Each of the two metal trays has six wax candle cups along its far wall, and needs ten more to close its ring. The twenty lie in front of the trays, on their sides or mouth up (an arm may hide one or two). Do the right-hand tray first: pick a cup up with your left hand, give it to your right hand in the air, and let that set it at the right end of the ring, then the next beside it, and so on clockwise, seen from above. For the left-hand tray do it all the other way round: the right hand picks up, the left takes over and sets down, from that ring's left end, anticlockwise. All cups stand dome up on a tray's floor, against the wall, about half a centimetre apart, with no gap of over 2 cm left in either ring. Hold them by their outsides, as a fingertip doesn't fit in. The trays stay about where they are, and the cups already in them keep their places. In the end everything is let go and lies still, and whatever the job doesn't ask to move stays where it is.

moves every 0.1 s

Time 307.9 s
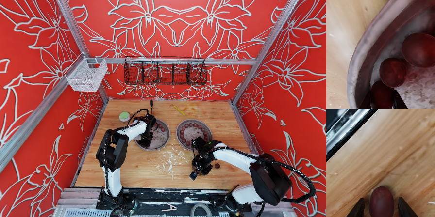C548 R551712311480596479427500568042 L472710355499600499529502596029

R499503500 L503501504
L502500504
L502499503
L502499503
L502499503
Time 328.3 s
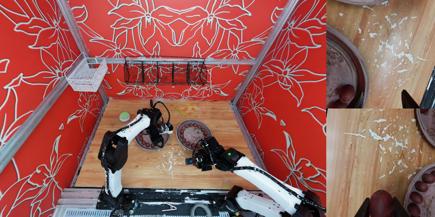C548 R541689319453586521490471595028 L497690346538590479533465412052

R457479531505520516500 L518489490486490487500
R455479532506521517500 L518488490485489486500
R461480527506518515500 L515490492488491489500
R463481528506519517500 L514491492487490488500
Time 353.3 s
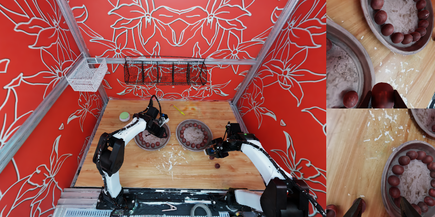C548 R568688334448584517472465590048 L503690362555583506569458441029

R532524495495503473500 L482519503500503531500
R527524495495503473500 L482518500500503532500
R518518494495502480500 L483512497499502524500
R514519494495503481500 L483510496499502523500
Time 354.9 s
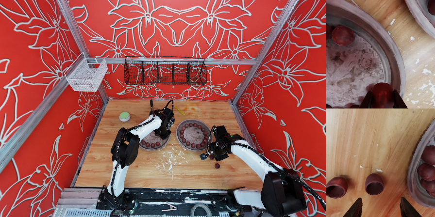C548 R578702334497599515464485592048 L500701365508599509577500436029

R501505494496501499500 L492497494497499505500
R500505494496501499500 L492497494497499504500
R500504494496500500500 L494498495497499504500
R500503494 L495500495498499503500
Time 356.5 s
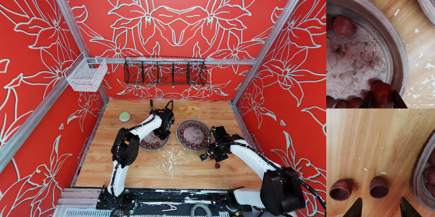C548 R578703333497599512465488593048 L498700363503600507578502437029

hold
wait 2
R500506500497500499500 L500507501498500501500
R500511500495500498500 L500513502496500502500
R500512501494500498500 L500516503496500502500
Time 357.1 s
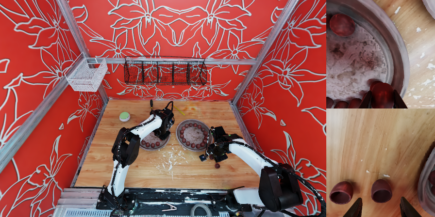C548 R578706332498600507464493593048 L498702363502600505578501437029

R500509502495501498500 L501517504496500502500
R500506504 L501511504
R500504506499501499500 L502507505498500500500
R499502507499501499500 L502506505499500500500
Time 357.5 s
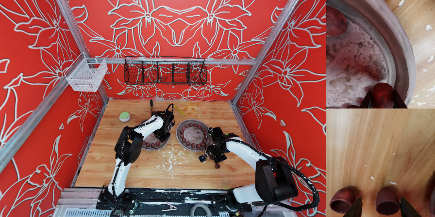C548 R579709331500600500464500593048 L498707363500600502578501437029

R499501508 L502505505
R499500509500501499500 L501506504499501500500
R499500508 L501507505498500500500
R499500508500501499500 L502508505
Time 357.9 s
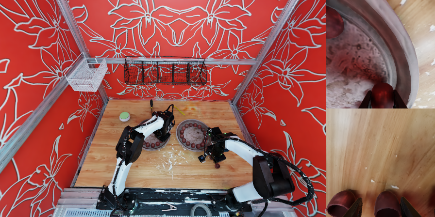C548 R579711331500600497464503593048 L498709363499600500578501437029

R499499508 L502506505
R499498508 L502501504
R499496508 L502498505
R499495508 L502498505
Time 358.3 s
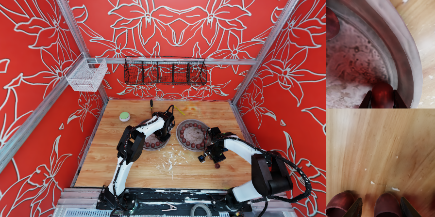C548 R579712331501600496464504593048 L498710363498600499578501437029

R499495508503501500500 L501498505
R499496507 L501499503
R500497506
R500498504
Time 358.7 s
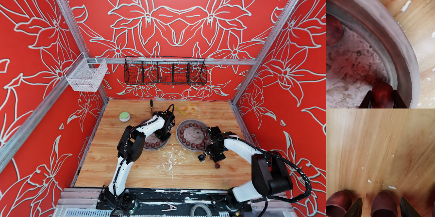C548 R578711332500600497465503593048 L499710364499600500578501437029

R500498504
R500499502
hold
hold
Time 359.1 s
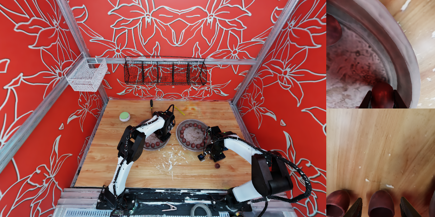C548 R578711333500600498465502594048 L499710364499600500578500437029

hold
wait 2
R500500499500499500476 L499500501500500501514
R500500499500499500476 L500500500500500501510
R500500499500499500487 L500500500500500501506
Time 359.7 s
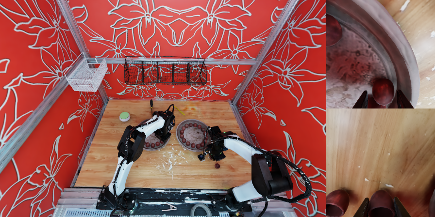C548 R578711333501600498465502594030 L499710364499600500577500437040

R500500499500500500494
R500500499500500500494
R500500499500500500494
R500499499500500500504 L500500500
R500498499 L500499500
R500488500506500501500 L500488501503500498500
R500478500511500502500 L500478501505500497500
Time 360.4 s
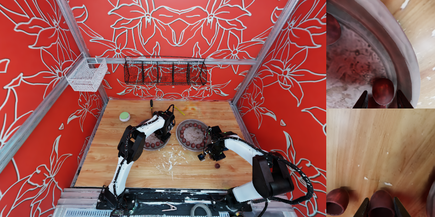C548 R578709333500600502465498594030 L498710364499600499577500437039

R500470500514500504500 L501469500507500493507
R500469499514500505500 L502460500509500490507
R498477497508499506500 L502460498508499484510
R497485494503499507500 L504466497506498479507
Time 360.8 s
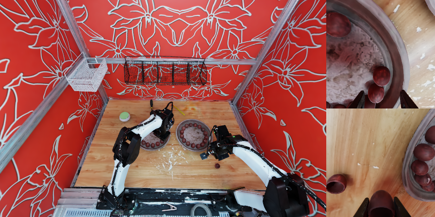C548 R578698335495598520465480592030 L498702363506600504578498437050

R489486494498497513500 L505474492503498476500
R482481495497496518500 L509477488502498473500
R471474498498495522500 L513475485502499472500
R461468500499495524500 L516471485503499471500
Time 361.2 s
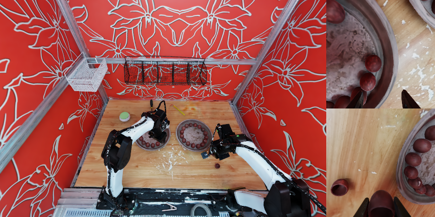C548 R573693334482597518466476591030 L496698357525597501578481441052

R465473499499496521500 L516472490504499475500
R462475498498496521500 L515472490504499476500
R458475497498496521500 L514472489503499477500
R458474498498497521500 L512474487502498478500
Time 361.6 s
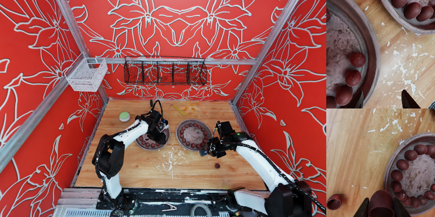C548 R565687334467593517466471589030 L498694353540591502575468442052

R456473500498497522500 L511471487503498477500
R454472501498498522500 L512471486503498476500
R455473502499498521500 L511472487503498477500
R453473503499498523500 L512471487503498476500
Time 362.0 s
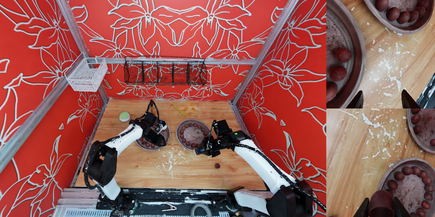C548 R552681332449585514468466589030 L499689347557582502569454445052

R452473505499498524500 L512470487502498475500
R457475506499498522500 L511472488502499477500
R455474507499498524500 L511471488503499475500
R453474507499497526500 L512470487503498472500
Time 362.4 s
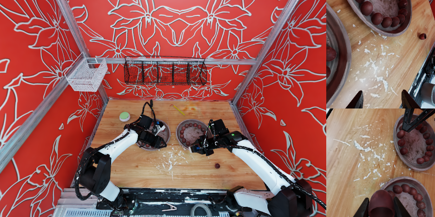C548 R540675332434574513473461588030 L500686343570571502562441448052

R461479507500498522500 L510474490503499477500
R463483505499497523500 L511471492504499475500
R463486504498496525500 L512469494504499473500
R461487503498495528500 L510472490503499470500
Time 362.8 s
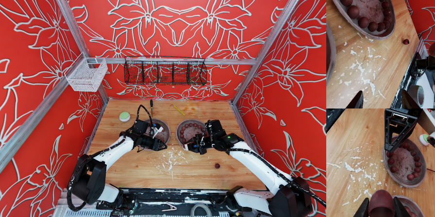C548 R530672333421560511479456588030 L501683339582557504551429452052

R461487504499494530500 L511470491504499468500
R466488505500494531500 L512469494505499468500
R470488506501494531500 L512467497506499469500
R475488505502494530500 L511465500508500471500
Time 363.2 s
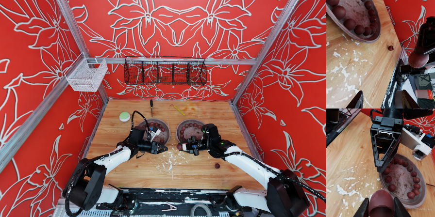C548 R522674333408539508488456589030 L503683336593536507536416458052

R478487504503493529500 L510465501509500472500
R485484503505494522500 L507468501509501479500
R488483503506495519500 L506473500508501482500
R490484502506495517500 L505474498508501483500
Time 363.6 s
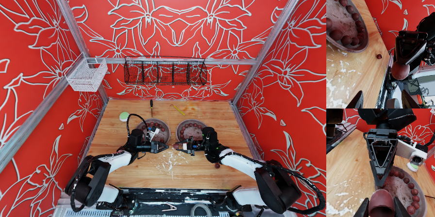C548 R518674334403522506495454588030 L505679337598520510522412458052

R492491500504495516500 L505479496508502484500
R493497499503495513500 L504482494507502486500
R495496498504496512500 L504479494508502486500
R495494498505496511500 L504478493509502487500
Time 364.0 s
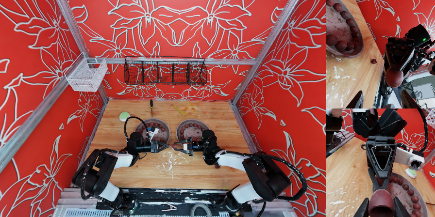C548 R516675335401512504498453588030 L506678338599510512514410459052

R497494498504497509500 L502481492508502490500
R498494498504497506500 L501482492508502493500
R499493498503498505500 L500483492508502495500
R499496498502498503500 L500486492507502496500
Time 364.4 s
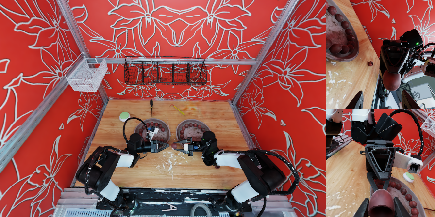C548 R515674335400506503499451587030 L507677338599505512510410458052

R500498498 L500488492506502496500
R500501498 L500489492506502497500
R500502498 L500490494506501497500
R500502499 L500491497505501498500
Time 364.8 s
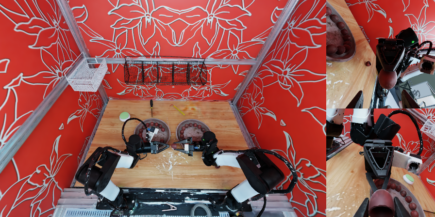C548 R515674334400505501499451587030 L507675336599503510507411454052

L499494499503500499500
L499498500
hold
L500502501
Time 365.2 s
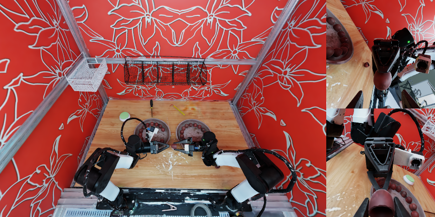C548 R515674334400505501499450587030 L507673336599501510506412452052

L500502501
L500502501
L500502501
L500502501
L500502501
L500502501
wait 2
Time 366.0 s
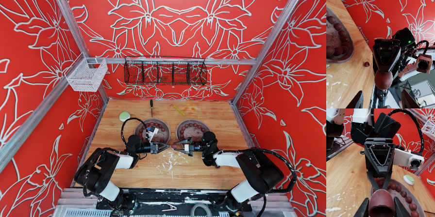C548 R515674334400505501499450587030 L507674336599502510506412453052

hold
hold
L507500500501502500500
L513499500501504499500
L515499500501505499500
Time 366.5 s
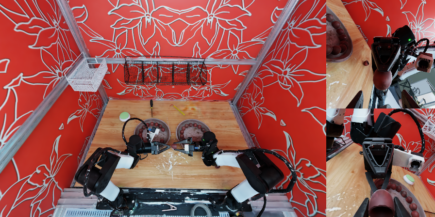C548 R515674334400505501498451587030 L509674335600502508506412453052

L515498503501505499500
L513496504502504499500
L512496504502503499500
L511498503501503499500
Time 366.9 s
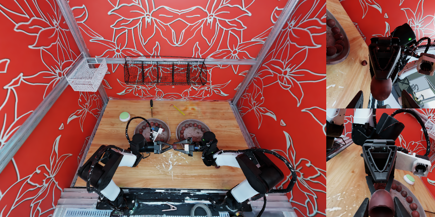C548 R515674334400505501498451587030 L512674335600502504504412452052

L511500503501503499490
L512499504501503499490
L510498504501502499494
L507496504
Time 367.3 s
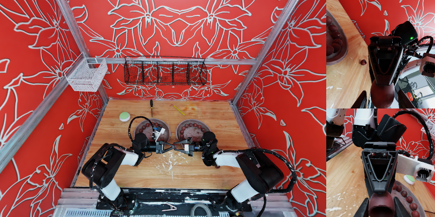C548 R515674334400505501498451587030 L515674335600502501502412452043

L504497503
L503498503
L503498503
L503498503
L503498503
L502499502
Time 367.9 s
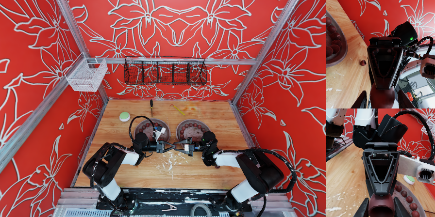C548 R515674334400505501498451587030 L515674336600502501502412452043

L501499501
hold
L500499500500500500481
L500499500500500500481
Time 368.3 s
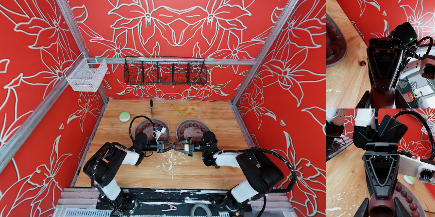C548 R515674334400505501498451587030 L516674336600501501502413451032

L500500500500500500489
L500499500500500500495
L500499500500500500495
L500499500500500500495
R500500500500500500522 L500499500500500500505
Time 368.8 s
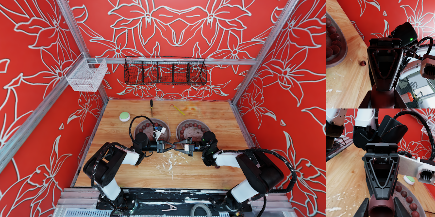C548 R515674334400505501498451587033 L516674336600501501502413452029

R500500500500500500522
R500500500500500500515
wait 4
R501500500 L499499500
R507500500500502500500 L495499500499499500500
R512500500500504500500 L491499500499498500500
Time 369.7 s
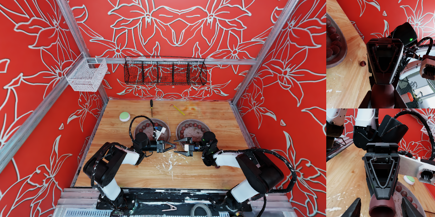C548 R516674334400505501499451587051 L516673336600501501502413451029

R516499500500505499500 L487499500499496501500
R519495500501506499500 L484500500499496502500
R516491500502506497500 L486501501498496507500
R513491499501506494500 L489503502497496510500
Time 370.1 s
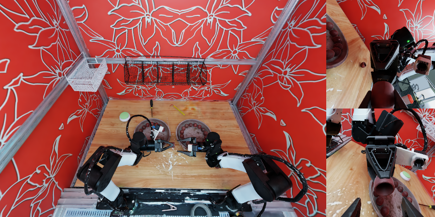C548 R520672334400506506502450586051 L512671336600503504504413452029

R515495499499507490500 L492505505497497515500
R519498500498508486500 L494508511497497518500
R527503501498509482495 L493516518496496522500
R534509498497509479495 L491524520494496525500
